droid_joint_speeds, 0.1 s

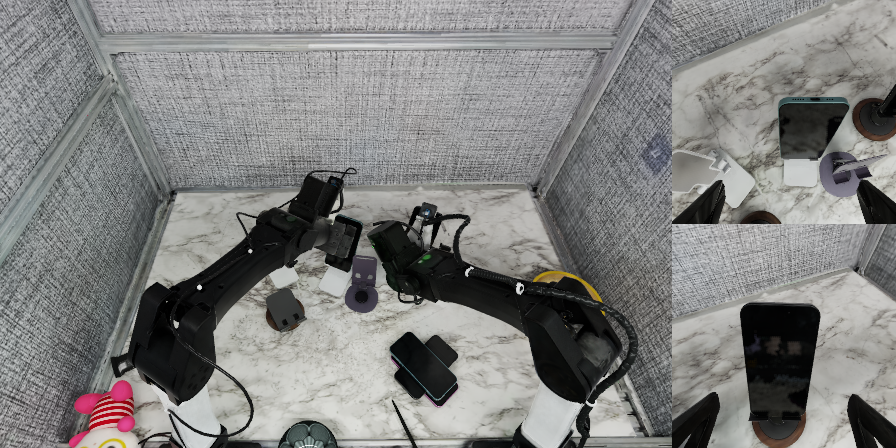R joints 39 102 70 -18 51 45, 415 -133 173, 81 -35 -47, -41 -91 -4, 91. L joints -31 101 86 -34 -8 -3, 420 75 206, 62 -22 -75, -40 -91 -6, 91. Camera -140 57 896, 64 0 -77, -1 -100 -1

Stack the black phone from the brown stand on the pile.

[-0.17, 0.07, 0.10, 0.09, -0.28, -0.19, 0.00, 0.00, 0.00, 0.00, 0.00, 0.00, 0.00, 0.00]
